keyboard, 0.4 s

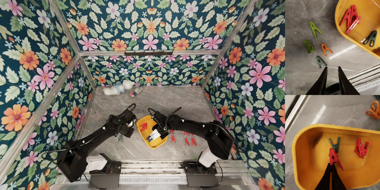R 88 832 303, -28 96 -2, -58 -16 80, 4. L -112 803 312, 10 98 16, 87 0 -49, 25. Camera 904, -1 77 63, 100 1 0

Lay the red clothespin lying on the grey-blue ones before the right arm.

R> r16 i2 j2 x4
